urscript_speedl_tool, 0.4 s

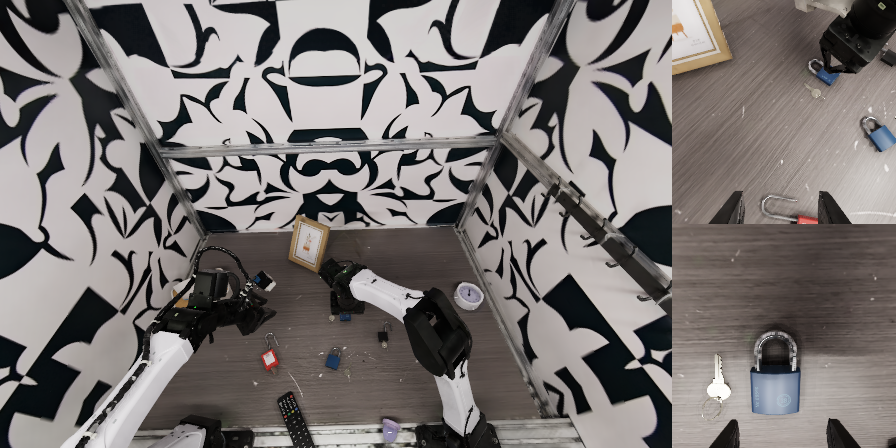R 22 818 405, 1 98 19, 100 -2 2, 51. L -201 676 339, 53 71 46, 66 -1 -75, 45. Camera 877, -1 72 70, 100 2 0

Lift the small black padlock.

speedl(in_tool([-0.070, 0.121, -0.029, 0.01, -0.18, -0.01]), a=5) # right
rq_move(118) # right
speedl(in_tool([-0.003, 0.000, 0.001, -0.01, -0.01, 0.00]), a=5) # left
rq_move(131) # left
